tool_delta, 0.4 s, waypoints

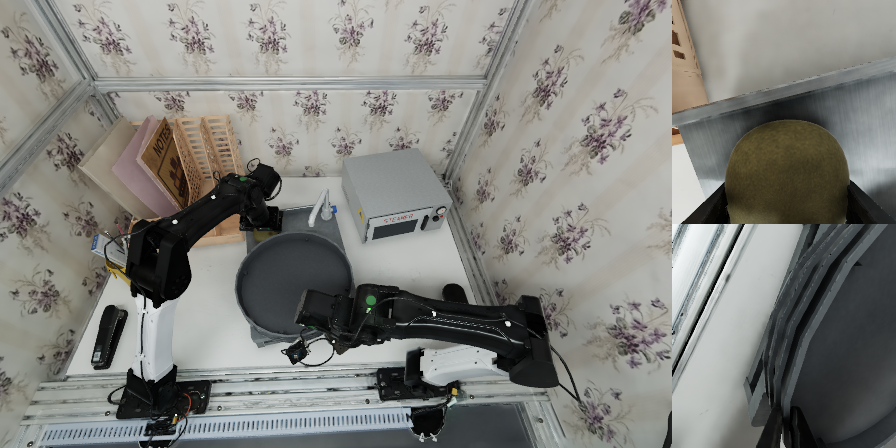R -1 684 255, -24 91 34, -53 -41 74, 5. L -196 743 569, 1 96 27, 100 -1 0, 68. Camera 844, 2 78 62, 100 -2 0

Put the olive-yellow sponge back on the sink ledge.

R500501500500500501495 L499496499502500500459
